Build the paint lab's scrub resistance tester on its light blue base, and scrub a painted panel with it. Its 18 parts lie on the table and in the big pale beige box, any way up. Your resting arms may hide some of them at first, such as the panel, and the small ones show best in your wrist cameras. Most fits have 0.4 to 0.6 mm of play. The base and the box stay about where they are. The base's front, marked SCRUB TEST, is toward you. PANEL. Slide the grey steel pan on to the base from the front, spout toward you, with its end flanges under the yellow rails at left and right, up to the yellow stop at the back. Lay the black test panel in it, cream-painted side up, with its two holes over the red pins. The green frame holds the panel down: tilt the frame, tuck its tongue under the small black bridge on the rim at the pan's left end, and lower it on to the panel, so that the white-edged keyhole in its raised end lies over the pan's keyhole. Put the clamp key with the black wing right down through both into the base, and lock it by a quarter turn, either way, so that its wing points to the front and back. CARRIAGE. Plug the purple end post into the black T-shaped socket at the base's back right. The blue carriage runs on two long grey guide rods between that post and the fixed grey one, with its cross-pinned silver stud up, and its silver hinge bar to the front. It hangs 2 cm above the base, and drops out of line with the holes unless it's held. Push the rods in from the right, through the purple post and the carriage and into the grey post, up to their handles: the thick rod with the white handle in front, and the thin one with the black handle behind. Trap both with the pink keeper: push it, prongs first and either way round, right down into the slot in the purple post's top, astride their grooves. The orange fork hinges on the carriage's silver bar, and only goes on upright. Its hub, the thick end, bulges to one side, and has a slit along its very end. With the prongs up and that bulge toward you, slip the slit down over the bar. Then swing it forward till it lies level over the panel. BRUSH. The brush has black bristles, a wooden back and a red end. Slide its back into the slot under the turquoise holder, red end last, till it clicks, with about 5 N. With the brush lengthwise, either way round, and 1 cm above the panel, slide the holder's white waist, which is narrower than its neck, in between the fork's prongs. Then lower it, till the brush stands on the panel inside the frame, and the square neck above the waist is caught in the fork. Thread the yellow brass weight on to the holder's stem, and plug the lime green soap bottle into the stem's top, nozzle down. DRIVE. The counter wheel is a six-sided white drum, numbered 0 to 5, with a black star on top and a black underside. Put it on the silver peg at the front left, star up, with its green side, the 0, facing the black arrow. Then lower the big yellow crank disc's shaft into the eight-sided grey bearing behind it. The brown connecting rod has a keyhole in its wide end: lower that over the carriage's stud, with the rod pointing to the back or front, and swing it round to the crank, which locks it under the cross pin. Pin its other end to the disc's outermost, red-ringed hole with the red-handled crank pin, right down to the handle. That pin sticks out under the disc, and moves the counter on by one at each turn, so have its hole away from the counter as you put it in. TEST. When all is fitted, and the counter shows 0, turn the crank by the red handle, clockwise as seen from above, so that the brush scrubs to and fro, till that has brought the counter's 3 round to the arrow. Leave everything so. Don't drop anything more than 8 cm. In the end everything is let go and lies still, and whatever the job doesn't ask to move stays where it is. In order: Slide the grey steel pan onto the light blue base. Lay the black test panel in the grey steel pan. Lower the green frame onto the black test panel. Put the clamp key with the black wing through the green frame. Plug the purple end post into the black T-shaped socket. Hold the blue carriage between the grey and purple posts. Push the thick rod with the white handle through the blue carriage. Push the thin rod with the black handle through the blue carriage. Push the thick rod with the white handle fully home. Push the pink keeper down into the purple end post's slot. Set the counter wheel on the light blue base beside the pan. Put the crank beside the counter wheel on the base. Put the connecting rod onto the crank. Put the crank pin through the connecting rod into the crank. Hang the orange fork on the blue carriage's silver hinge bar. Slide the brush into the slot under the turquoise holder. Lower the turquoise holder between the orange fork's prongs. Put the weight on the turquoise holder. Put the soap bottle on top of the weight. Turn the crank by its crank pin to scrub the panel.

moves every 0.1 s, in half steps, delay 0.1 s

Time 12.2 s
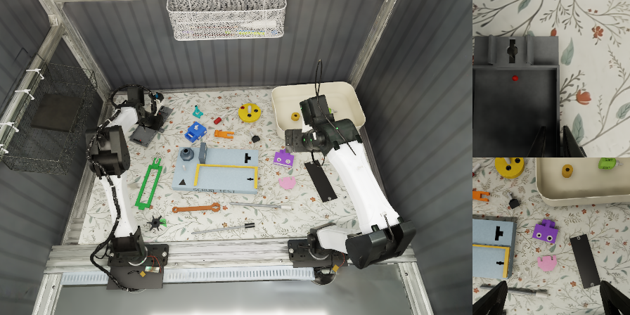C560 R545679365499585552600500502093 L405734431522586546590499457004

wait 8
L499486498
L498474496
L515440469500508500498
L532406442498518501498
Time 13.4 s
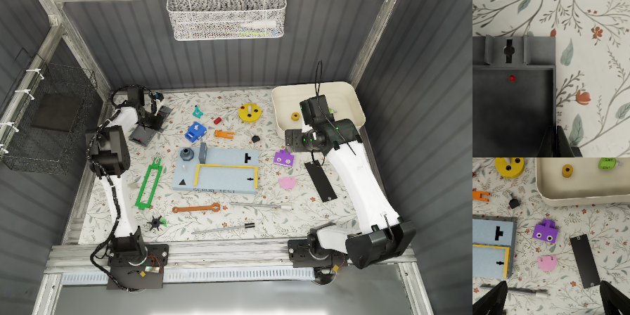C560 R545679365499585552600500502093 L405734431522586546590499457002

L557384406498530501498
L579368390504540498498
L594374382505546497498
L595392377504548495498
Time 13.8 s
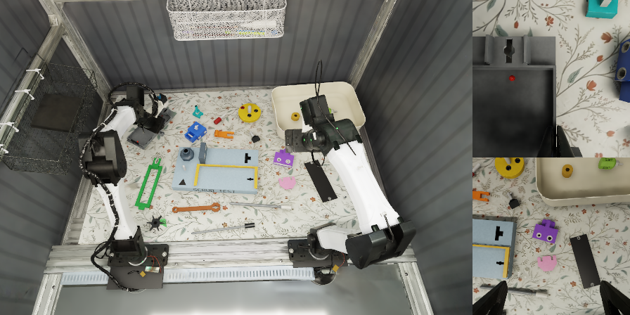C560 R545679365499585552600500502093 L413722417527588539584498446002

L592410376503546496498
L590422375503546496498
L590430375504544498498
L591434377505544497498
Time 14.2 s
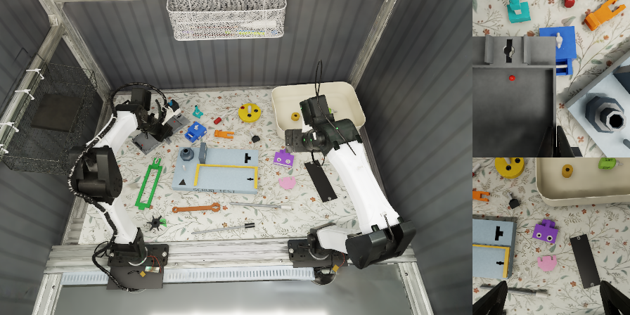C560 R545679365499585552600500502093 L429709396537588530567498426002

L592444376507542496498
L592452379507542496498
L592464379506542494498
L593472380508540494498
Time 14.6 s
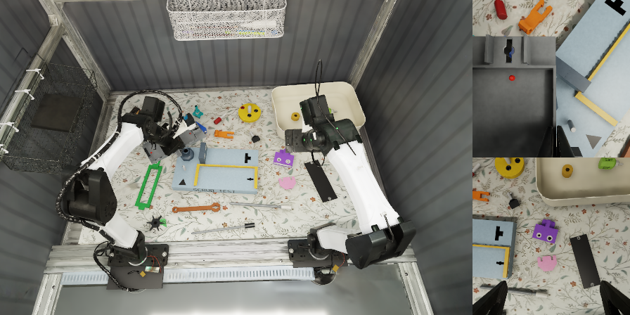C560 R545679365499585552600500502093 L443704379542588523550499414002

L594484382508540494498
L594492384510538493498
L596500392510538490498
L598506398512534489498
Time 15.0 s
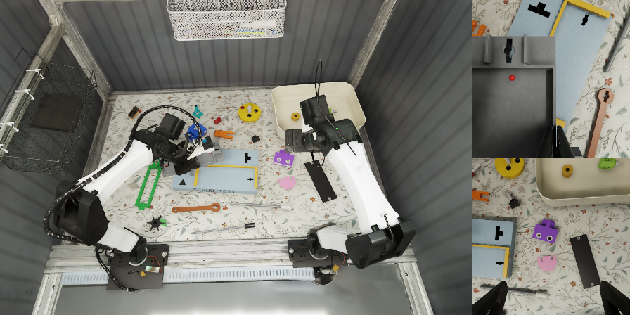C560 R545679365499585552600500502093 L459705358547588512527499404002

L599514404513534486498
L603518409515532485498
L591536406510532488498
L581550405507532492498
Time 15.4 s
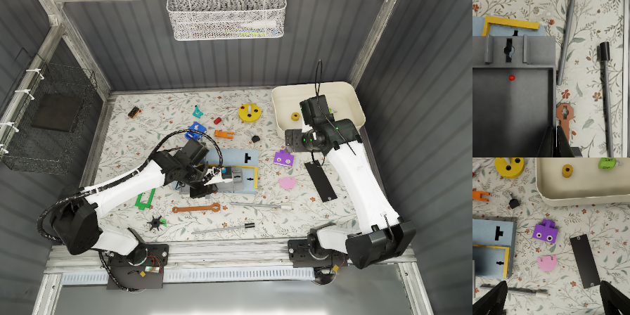C560 R545679365499585552600500502093 L474711338550587500502499400002

L547550439504518495498
L521546475502504499498
L506526506504494498498
L506512515504492495498
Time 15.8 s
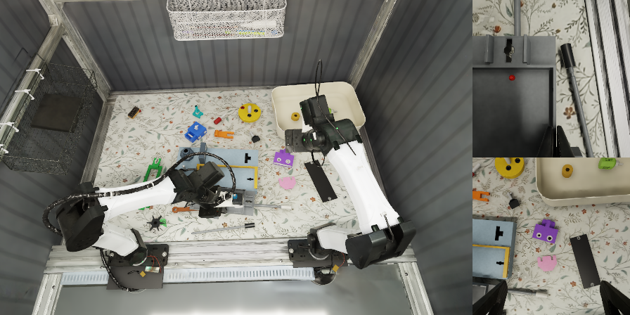C560 R545679365499585552600500502093 L480721325548588492487497401002

L508502514504494495498
L507498512504494495498
L504496512503494496498
L504494512503494496498
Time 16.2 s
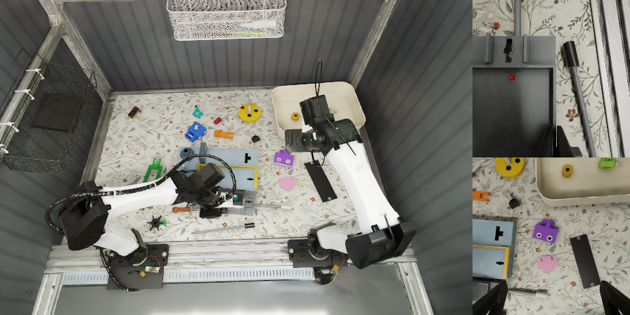C560 R545679365499585552600500502093 L481723325548588492488498401002

L503494510503494496498
L503494510503494496498
L503494510503496496498
L501496506
L500496504
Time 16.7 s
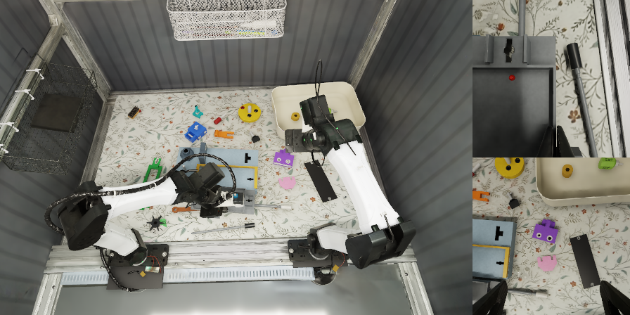C560 R545679365499585552600500502093 L481722326549587494490499401002

hold
L500496500
L500496500
L500496500
L500496500
hold
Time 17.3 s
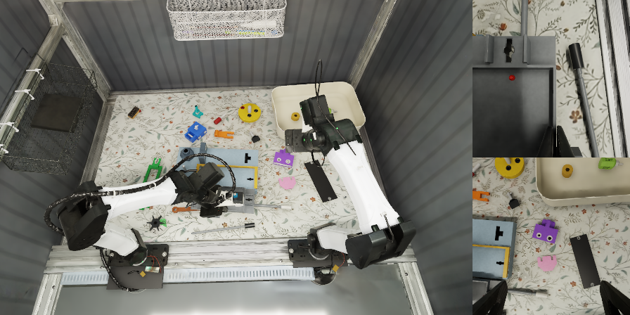C560 R545679365499585552600500502093 L481722327549587494490499400002

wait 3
L501506502
L503512501499498498498
L503518501
L504520503
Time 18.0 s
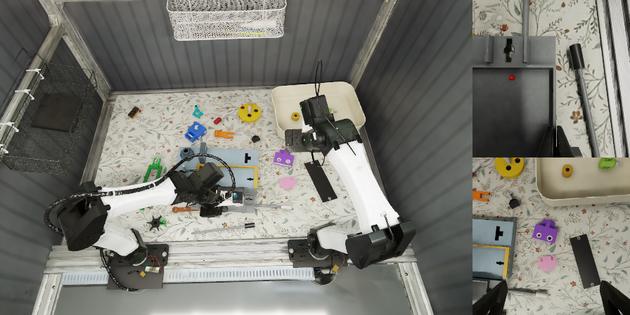C560 R545679365499585552600500502093 L481723327550587495490500400002

L506520503
L507518505
L505518502
L502516499
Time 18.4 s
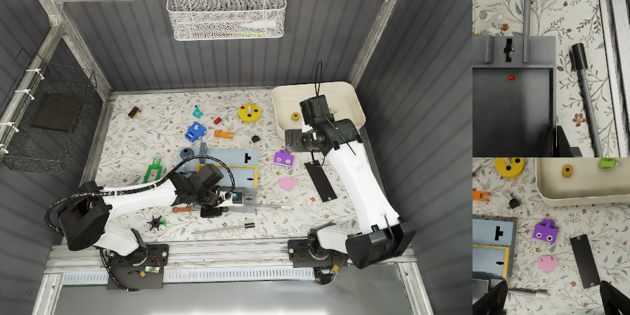C560 R545679365499585552600500502093 L481724327551586496491501400002

L502514499
L502512499
L501512497
L501510497
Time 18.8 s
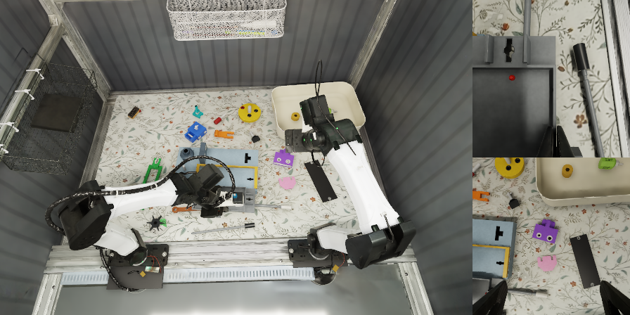C560 R545679365499585552600500502093 L481725327551586496491500400002

L501506497
hold
hold
hold
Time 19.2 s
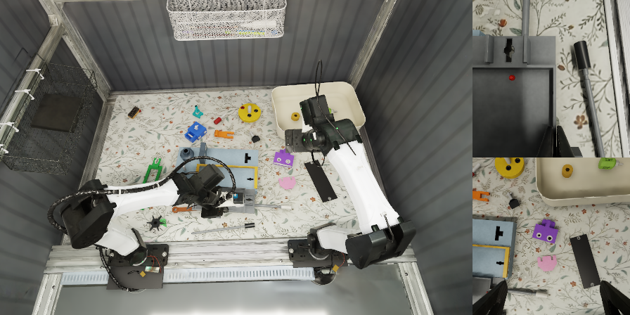C560 R545679365499585552600500502093 L481726327550586495491500400002

L500500504499500498509
L501500511
L502500512
L503500514
L502498517
L503496519
